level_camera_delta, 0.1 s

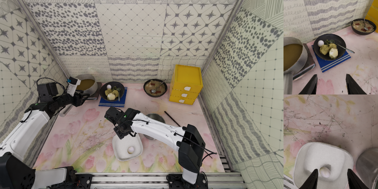R -93 662 274, -15 96 25, 78 -4 63, 50. L -334 548 449, 45 48 75, 86 -2 -50, 50. Camera 800, 1 78 63, 100 -1 0

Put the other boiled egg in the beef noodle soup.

R515525461488487494501 L500500500500500500501
